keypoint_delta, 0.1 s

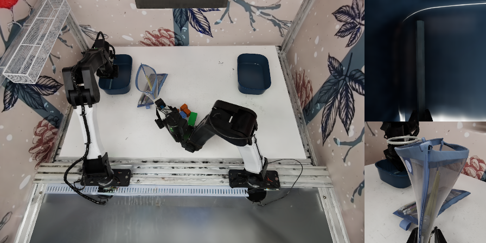R -121 760 490, -52 11 85, 83 -14 53, 15. L -406 862 744, -14 94 30, 99 14 2, 6. Camera 882, -2 88 47, 100 2 0

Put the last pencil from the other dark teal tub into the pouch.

R500500500512498508488502492 L502458491497505479509507480
